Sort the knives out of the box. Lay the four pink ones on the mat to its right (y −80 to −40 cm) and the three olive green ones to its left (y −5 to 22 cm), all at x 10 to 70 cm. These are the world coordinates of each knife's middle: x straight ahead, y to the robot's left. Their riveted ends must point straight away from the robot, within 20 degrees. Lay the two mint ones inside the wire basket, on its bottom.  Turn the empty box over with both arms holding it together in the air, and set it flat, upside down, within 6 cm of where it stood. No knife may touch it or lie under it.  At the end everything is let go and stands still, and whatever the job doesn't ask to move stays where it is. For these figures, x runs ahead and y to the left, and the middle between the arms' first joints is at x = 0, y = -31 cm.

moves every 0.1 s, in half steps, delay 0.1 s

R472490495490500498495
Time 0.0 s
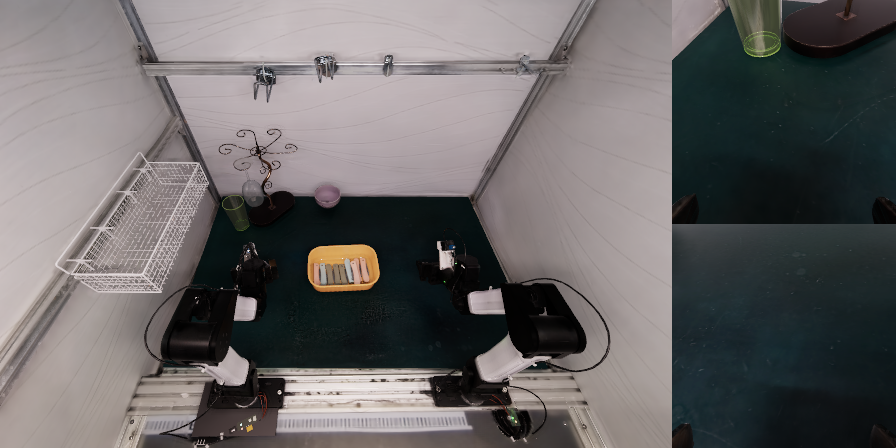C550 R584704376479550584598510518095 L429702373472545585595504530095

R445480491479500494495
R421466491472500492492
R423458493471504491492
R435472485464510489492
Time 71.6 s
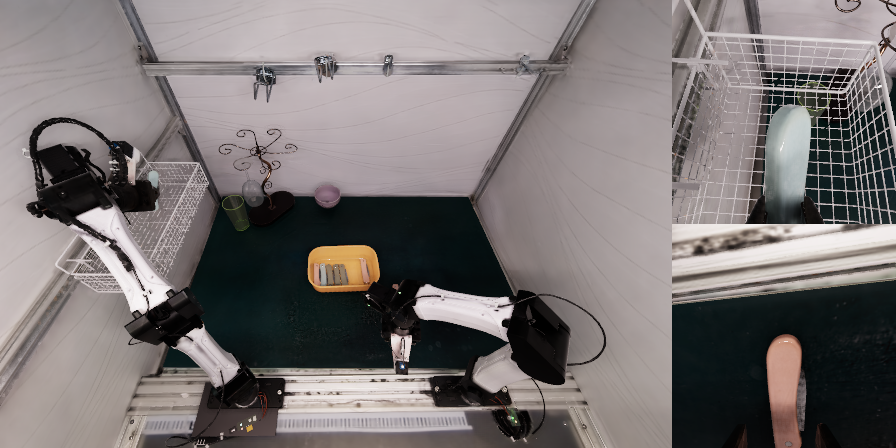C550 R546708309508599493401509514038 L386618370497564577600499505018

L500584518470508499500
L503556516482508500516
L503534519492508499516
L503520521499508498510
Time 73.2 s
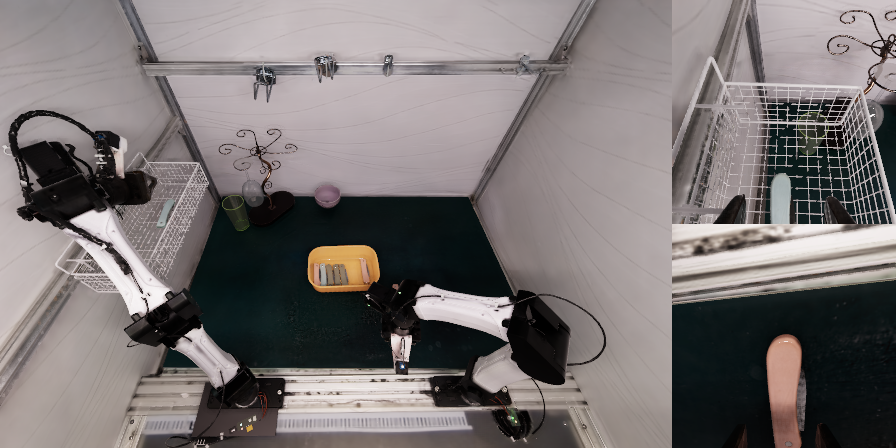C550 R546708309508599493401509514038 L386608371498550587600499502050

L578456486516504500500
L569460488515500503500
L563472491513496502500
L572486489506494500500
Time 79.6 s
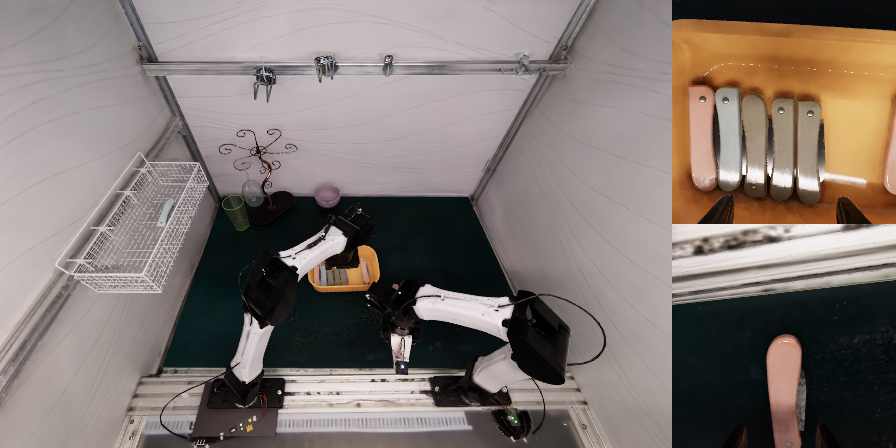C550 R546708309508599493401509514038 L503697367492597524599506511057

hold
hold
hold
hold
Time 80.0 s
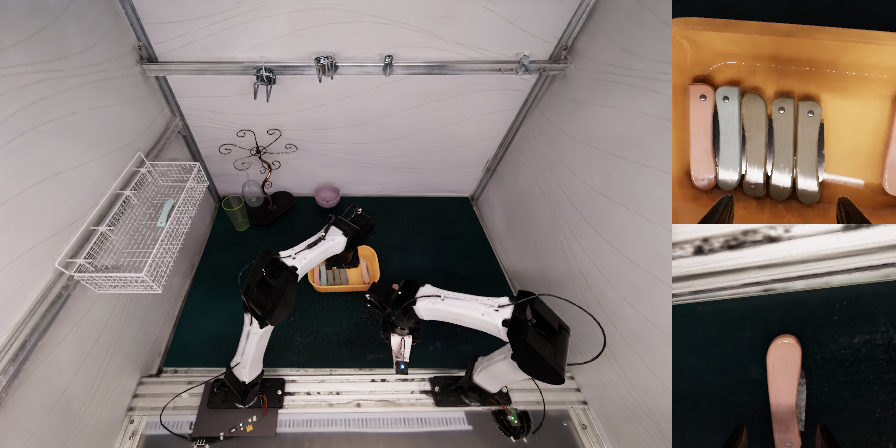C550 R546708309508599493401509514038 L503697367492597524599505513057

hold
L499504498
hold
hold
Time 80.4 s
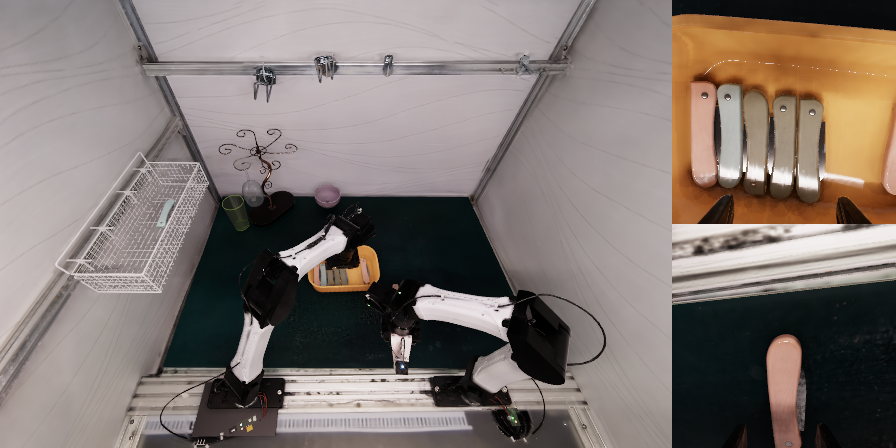C550 R546708309508599493401509514038 L503697366491597523599506514057

hold
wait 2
L510526505500502503500
L519552510498502507500
L518580511500500506500
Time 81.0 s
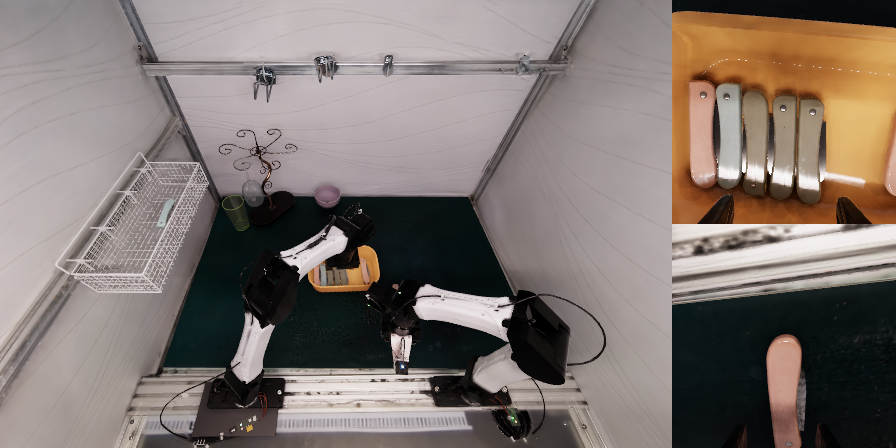C550 R546708309508599493401509514038 L503698366490597522599507513057

L511592509
L499568508
L496550511506498500500
L499540514507498499500
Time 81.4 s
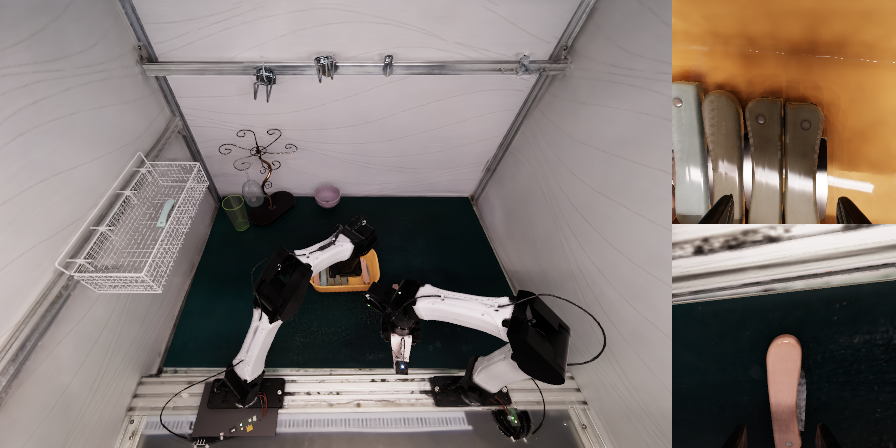C550 R546708309508599493401509514038 L505710366488597519599510512057

L496540511506498500500
L493546504
L491536505
L493526504
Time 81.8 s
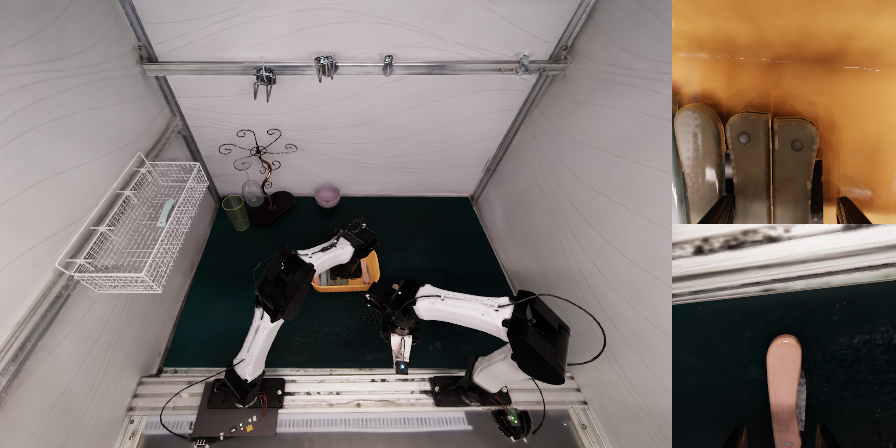C550 R546708309508599493401509514038 L506715367489597521599508512057

L493522504
L493522504
L491522502
L491522502
L493522501501500502495
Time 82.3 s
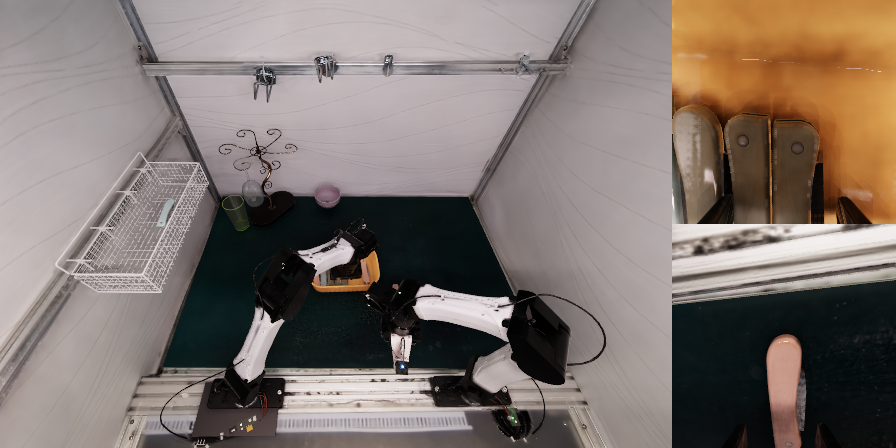C550 R546708309508599493401509514038 L506715367489597522599508512057

L497522500500500500495
L497522500498500501494
L499522498
L500522500499500498494
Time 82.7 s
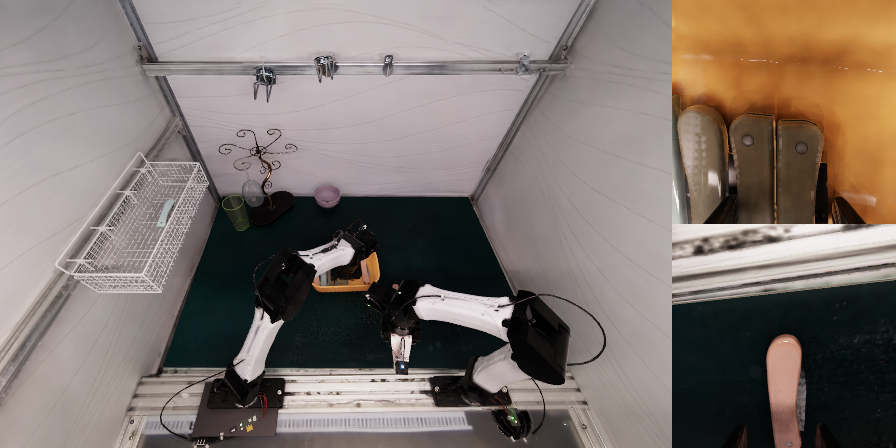C550 R546708309508599493401509514038 L505715367487596523599510512051

L502522499
L502522499497500497494
L504522499497500497494
L504522499497500497495
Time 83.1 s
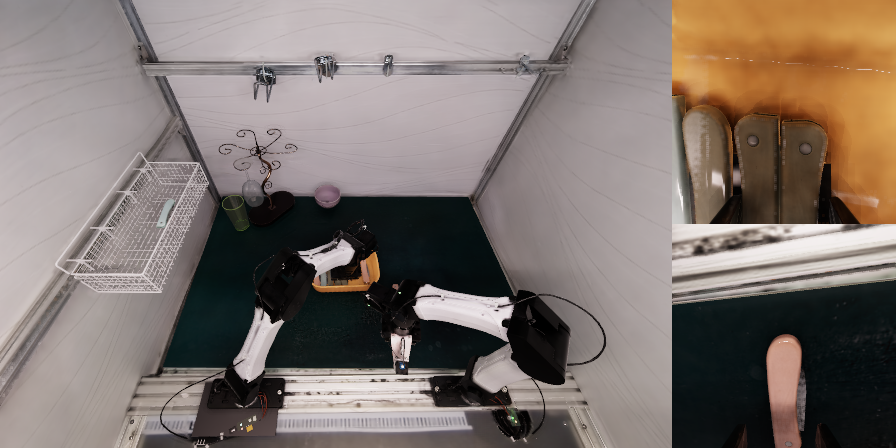C550 R546708309508599493401509514038 L505715367486596524599511512047

L504524499497500497495
L504518499497500497507
L504512499
L504492499
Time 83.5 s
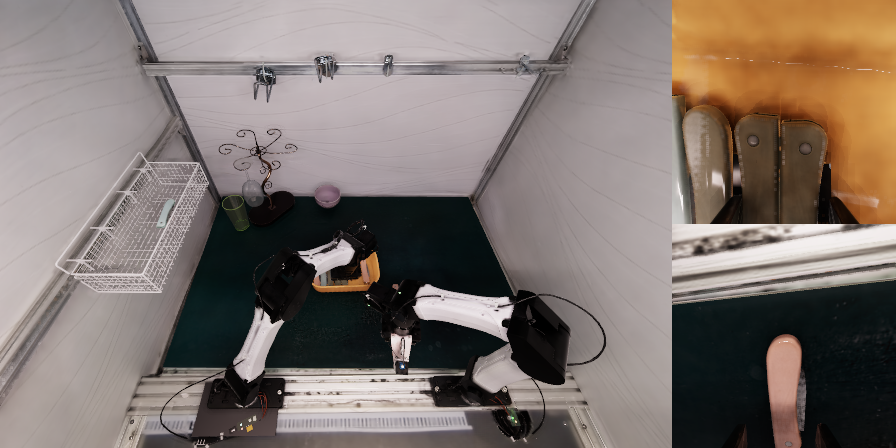C550 R546708309508599493401509514038 L505715367486596524599511512047

L504470499
L504432499
L504394499
L502364499
L494352492
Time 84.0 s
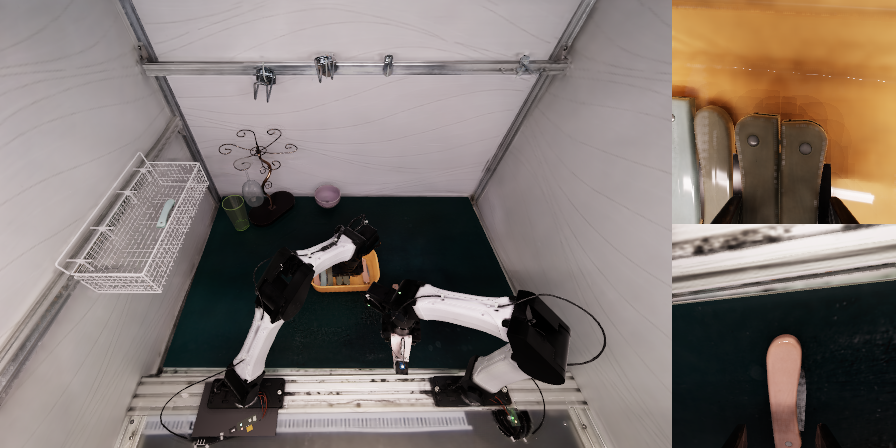C550 R546708309508599493401509514038 L507708369488596524599509512047

L487386485
L482426479
L478460474494500502500
L483466480
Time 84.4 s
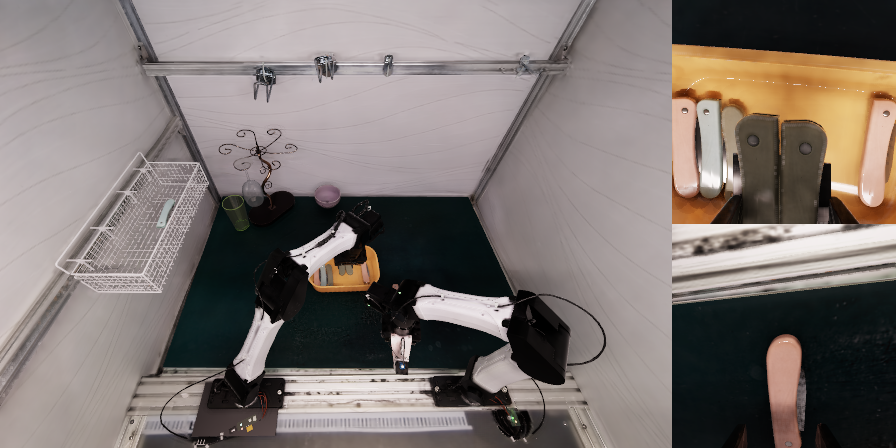C550 R546708309508599493401509514038 L507696369488596524599509512047

L488466486
L491464489
L492466491
L495470494
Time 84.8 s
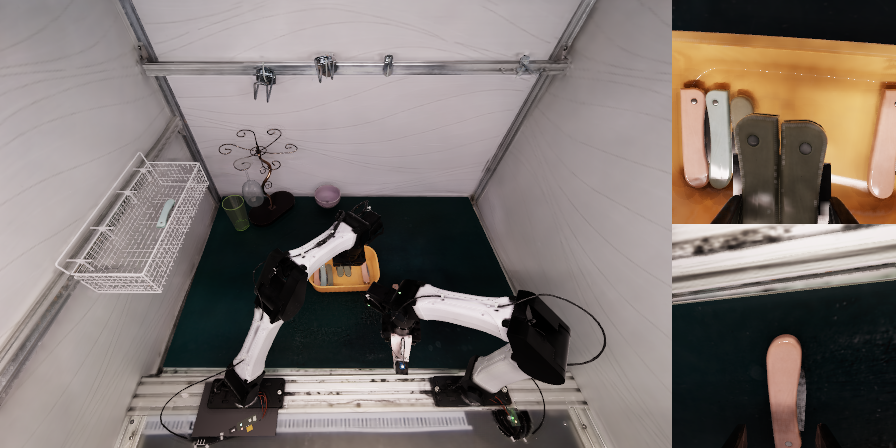C550 R546708309508599493401509514038 L506695368487597523599510512047

L496484498
hold
L498508501
L498508501
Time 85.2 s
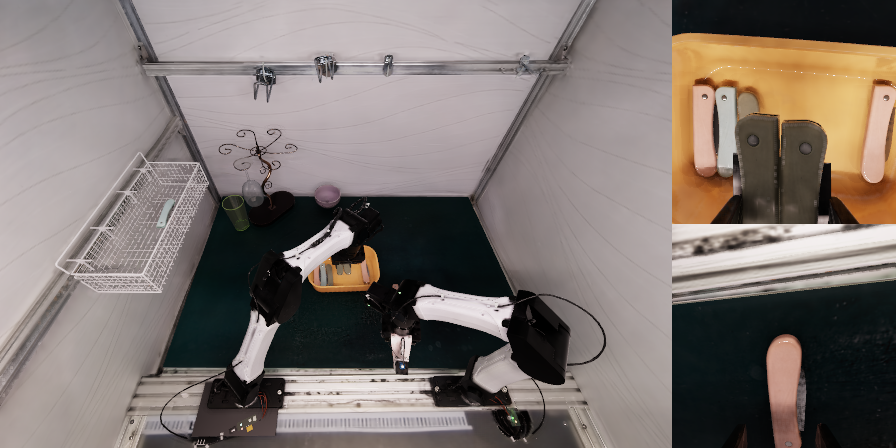C550 R546708309508599493401509514038 L506691367489596524599508512047

L498508501
L498508501
L498508501
L500506503
L500506500
L500504500
L500504500
R500500500502532499500 L475490495
R500500500505564496500 L448478489497502500500
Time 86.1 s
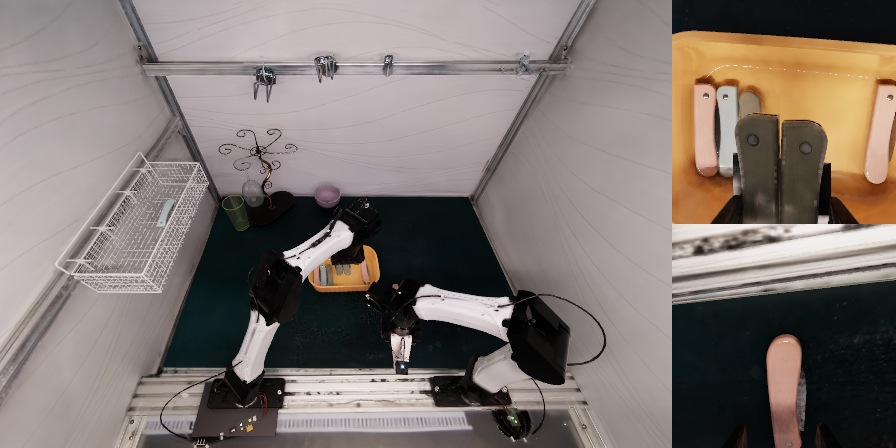C550 R546708309508599493402509515038 L505692367489597523599509512047

R500500500506588495500 L427462486499504498500
R499500498508602494500 L421444488505506493500
R499500498508610494500 L424440488509510489500
R499500498509614492500 L427452486509512489500
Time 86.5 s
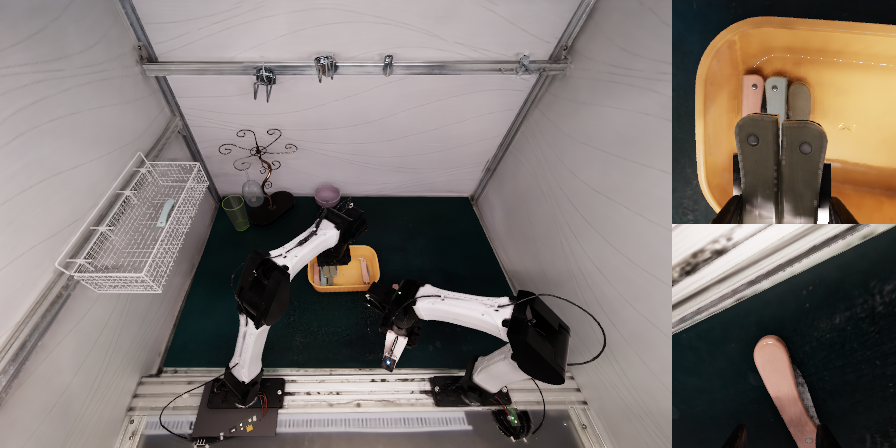C550 R546708309508599493414511550038 L493690364486597519598511514047

R500500500509616492500 L427472489508514491500
R500500500509618492500 L428484490506514492500
R500500500509616492500 L430490492506514492500
R500500500509618492500 L432498495509514492500
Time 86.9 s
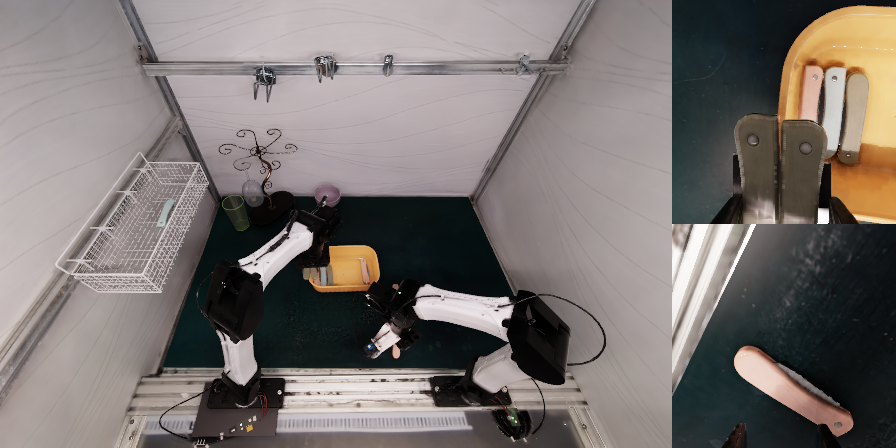C550 R546708309508599493453510588038 L478687360489598518599509512047

R500500500509618492500 L434504496511514491500
R500500500509618492500 L436510496511514491500
R500500500509618492500 L440516501511516491500
R500500500509618492500 L443522504512516492500
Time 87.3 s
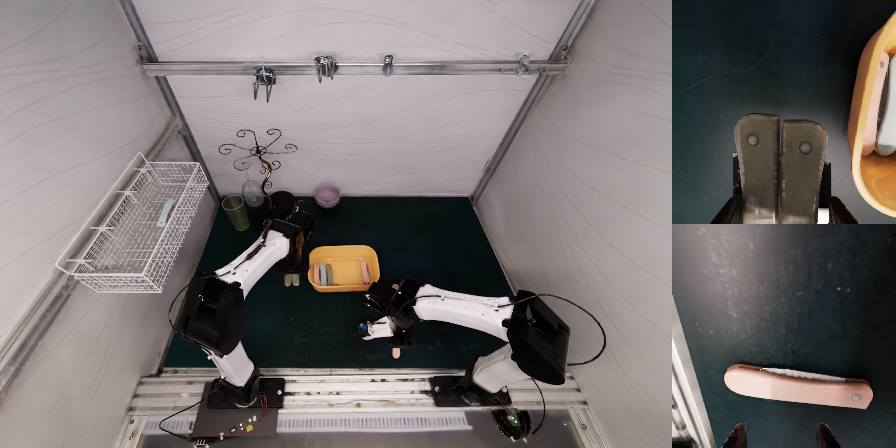C550 R546708309508599493506506600038 L464691356491598517599507510047

R500500500509616492500 L444528506513516491500
R491488523510594494500 L446530507513516491500
R483478548512572495500 L447530509515516493500
R475468569513554497500 L448530513515516493500
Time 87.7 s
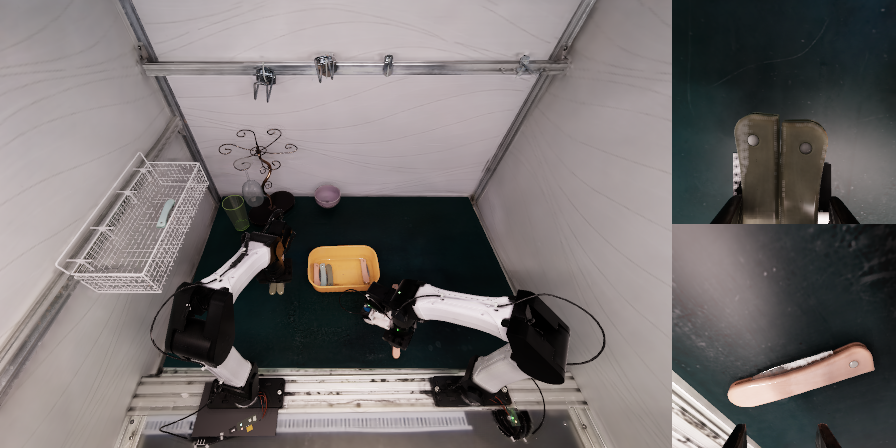C550 R545707310509599492553502585038 L452699353494598516600505508047

R474464580516546500500 L448532513515516493500
R479464581514540498500 L445532513516516494500
R484466577515536495500 L445532513516516494500
R482468581515536495500 L469534519517516496500
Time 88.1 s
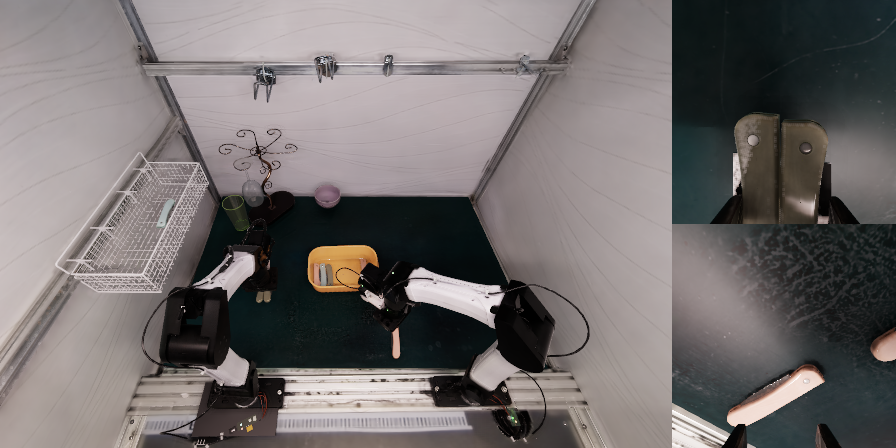C550 R540702321507600496571498570038 L440707350496599516600503506047

R482468584516536494500 L491536526517514496500
R485472578515534495500 L508534530517512496500
R485476581516536497500 L510530531516510497500
R485482584516538497500 L508524528512506498500
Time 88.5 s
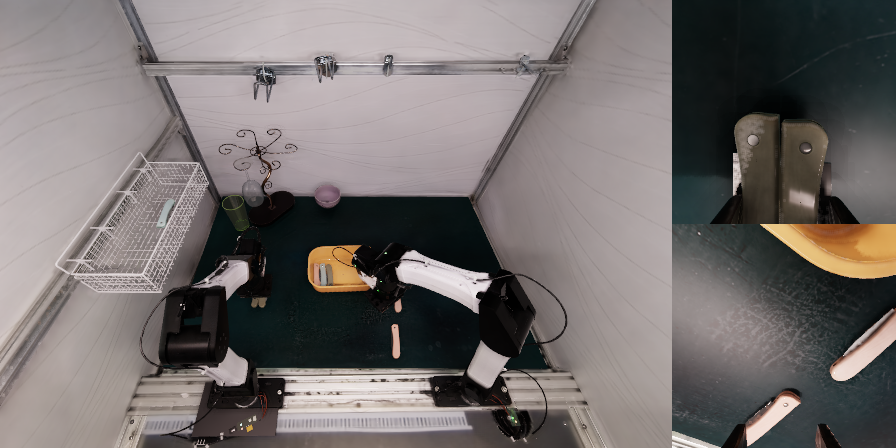C550 R536697333507600501582494557038 L437714349498598518600501502047

R487486577516534497500 L506514526512506498500
R485492584516534497500 L505506525512506498518
R485496587517536499500 L505506525510506499518
R485498581517534499500 L505504522509504498511
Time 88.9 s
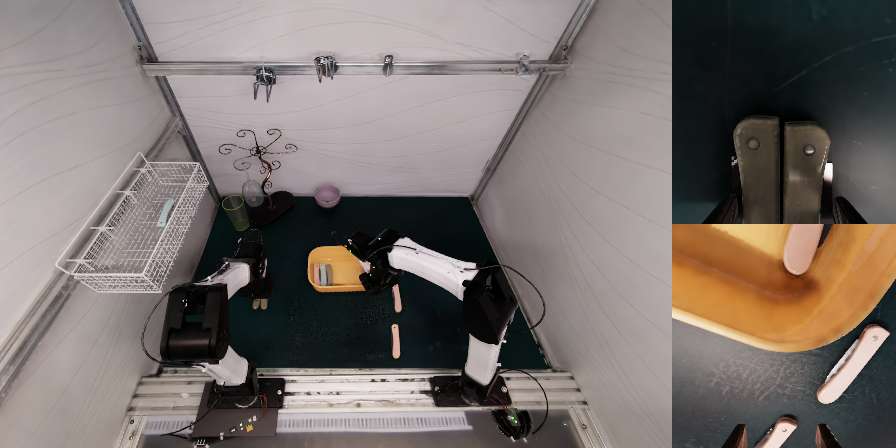C550 R532695344508600505590491543038 L437716350498598520600501501059

R485502584517536499500 L507474518506504498500
R485504581517534499500 L506450513506504498500
R484506582518534500500 L506432513504504499500
R494504561514526498500 L505436515506504498500
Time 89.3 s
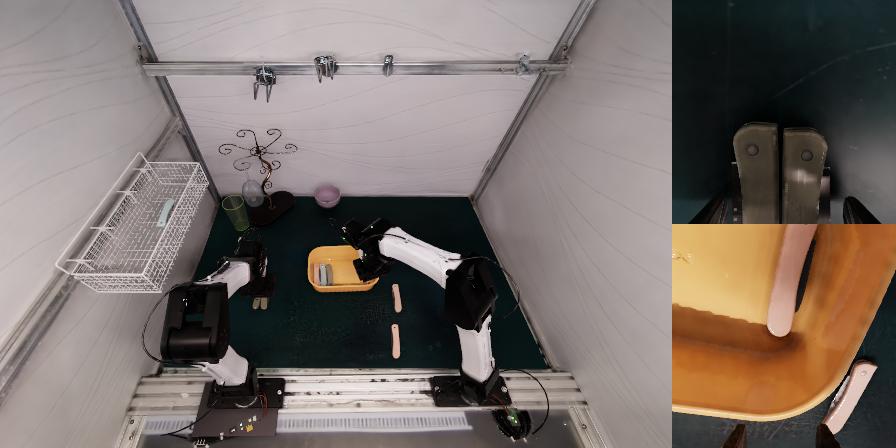C550 R528696356508599509595490528038 L437714351499598521600501501064

R496502551513522500500 L505454509506502498500
R496500548513520500500 L506478500
R495500549513518500500 L504486499
R496502548512518498500 L504486505
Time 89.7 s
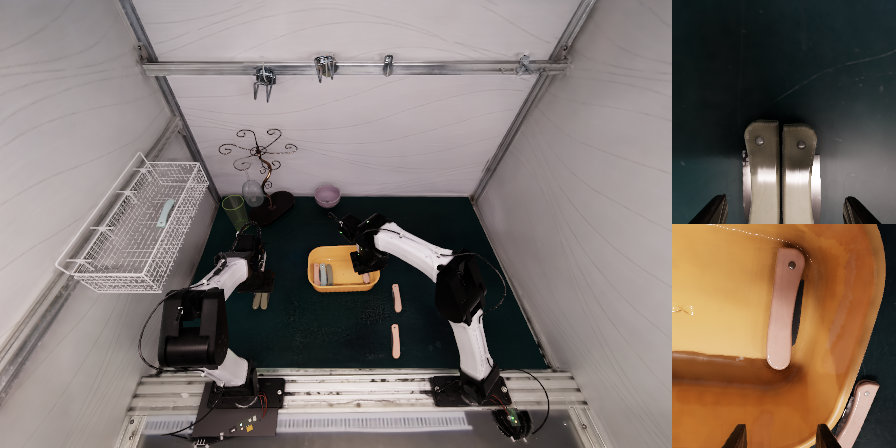C550 R526697362508599511598490519038 L437709352499598522600501501064

R498504541512516498500 L505484506
R500502537512514498500 L504484507
R503502534510512499500 L502486509
R500500537510512499500 L502490509
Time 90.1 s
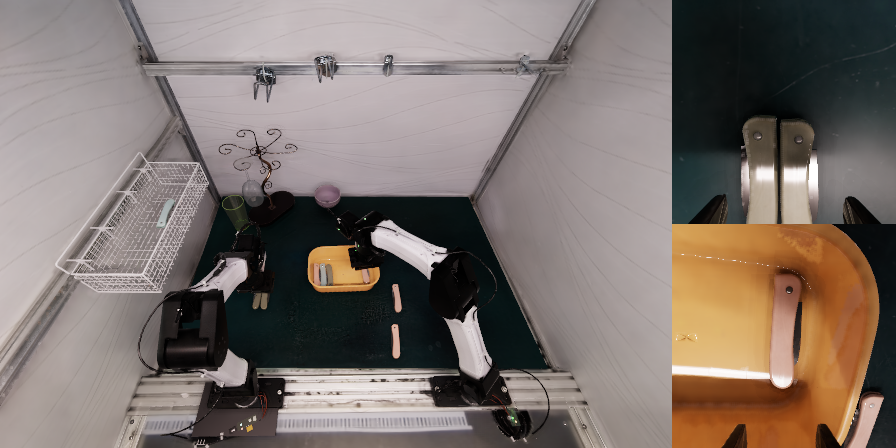C550 R525698365509599513599489513038 L438709351500598522600500500064

R500500540510512499500 L501496507
R502502533509510498500
R504502526509508498500
R506500519507506496500
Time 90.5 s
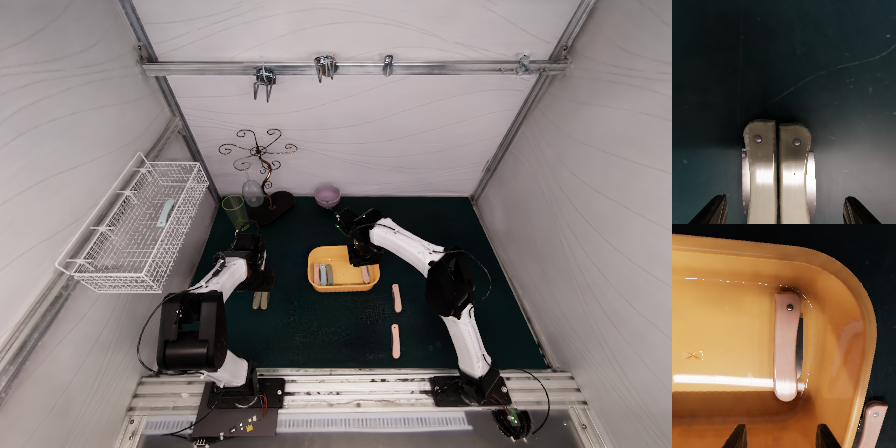C550 R524698368509599514599490509038 L438707352500597523600500500064

R506500519507506496500
R506500519507506496500
R504500520509504498500
R504500517507504499500
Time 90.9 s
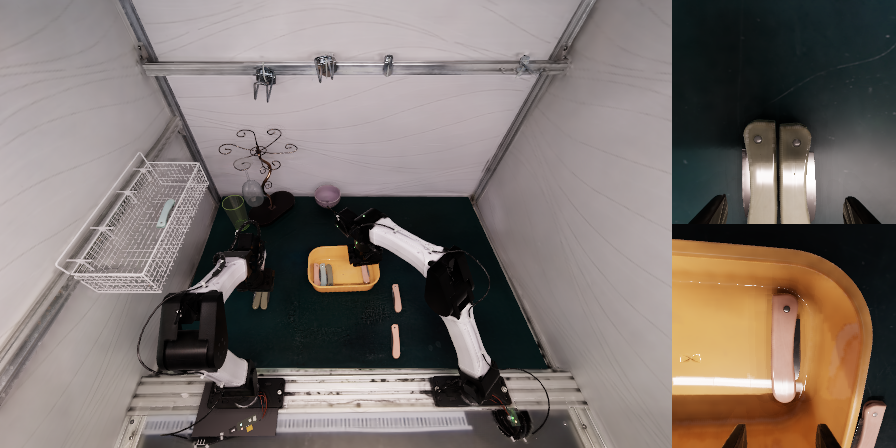C550 R525698369510598514599489508038 L438707352500597523600500500064

R502500514506502500500
R501500510
R497500505
R497500503
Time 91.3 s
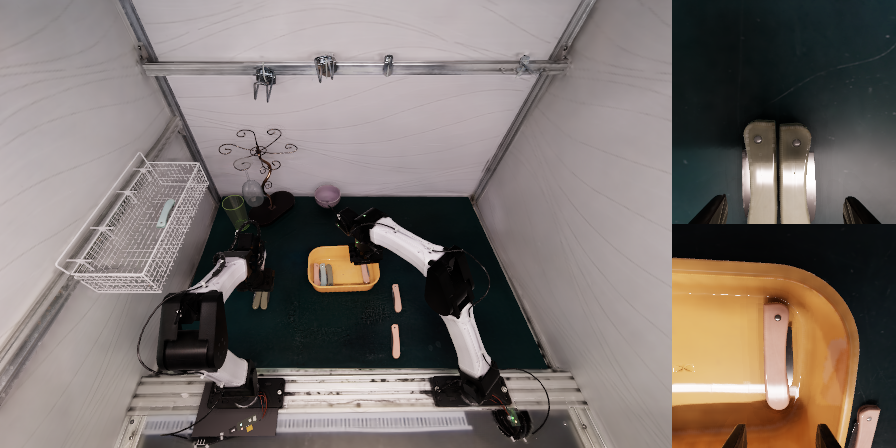C550 R526698371511598516599488506038 L438707352500597523600500500064

hold
hold
hold
hold
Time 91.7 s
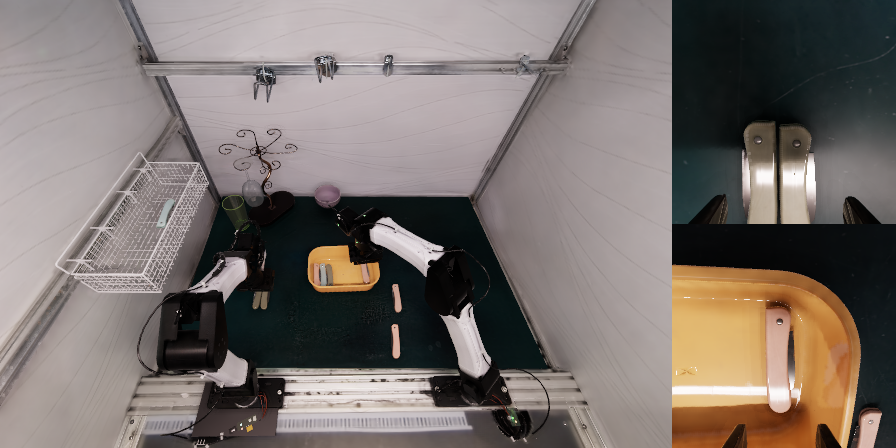C550 R525698371510598517599488506038 L438707353500597524600500500064

R502528509
R504554520
R506584519
R506602510
R503580503
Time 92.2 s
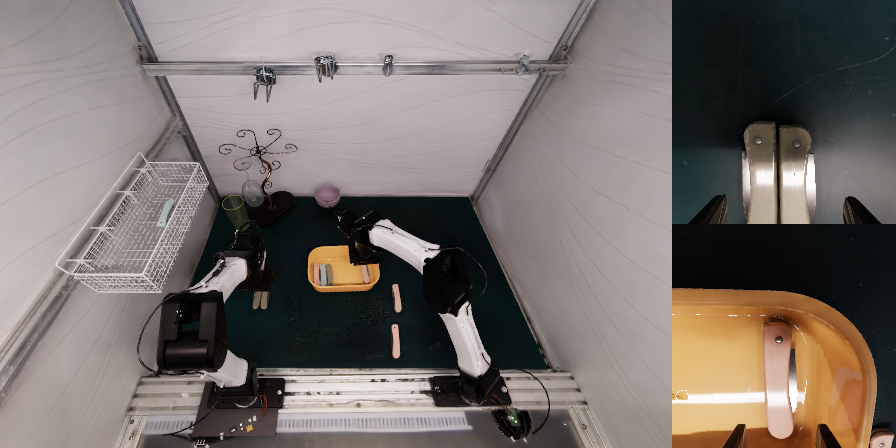C550 R526705373511598517599488504038 L438707353500597524600500500064

R494554505
R491536508504496505500
R492536506504496505500
R497544500
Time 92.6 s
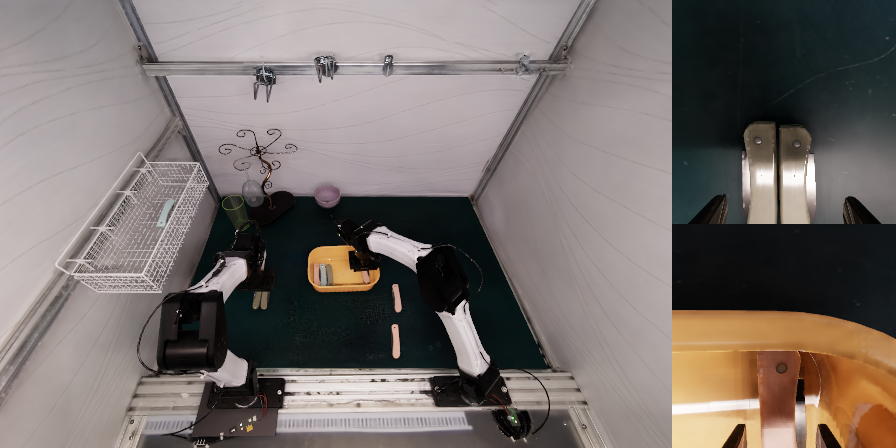C550 R526714374511598517599488504038 L438707353500597524600500500064

R499534498
R499524498
R499524498
R499524498
R499524498
R499524498
R499524498
R499524498497496500495
R499524498497496500495
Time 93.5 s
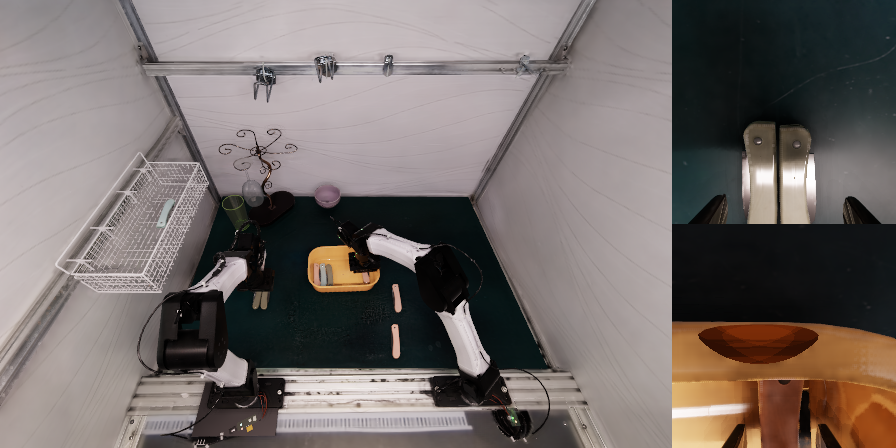C550 R526716374510598517599489504038 L438707353500597524600500500064

R500524497497496500492
R503524497499496498493
R503522497497498497492
R507522496497498497492
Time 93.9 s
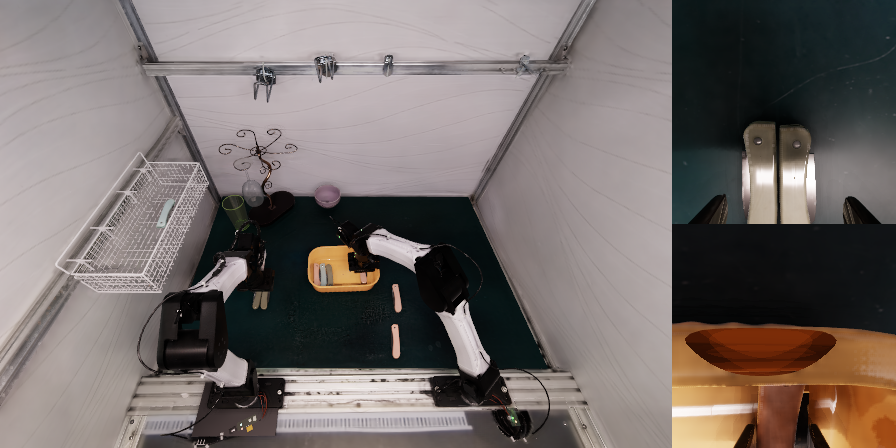C550 R525716374508598518599491505027 L438707353500597524600500500064

R509518498497500497492
R509512498496500495495
R509490498496500495495
R509470498496500495506
